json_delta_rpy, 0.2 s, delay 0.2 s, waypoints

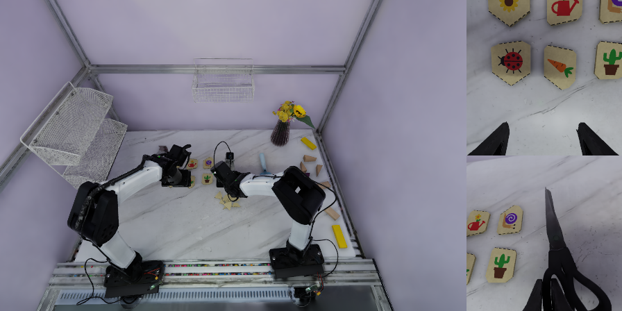R 357 -64 77, 73 6 -68, -3 -99 -13, 8. L 329 146 95, 32 0 -95, -7 -100 -3, 70. Camera -179 -38 904, 62 -6 -79, -10 -100 0

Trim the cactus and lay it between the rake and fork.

{"right": {"position": {"x": 17.5, "y": 14.2, "z": -23.1}, "rotation": {"roll": -2.6, "pitch": 6.3, "yaw": -7.9}, "grip": 0.00}, "left": {"position": {"x": -23.2, "y": 47.7, "z": 16.1}, "rotation": {"roll": -1.5, "pitch": -2.7, "yaw": -0.6}}}
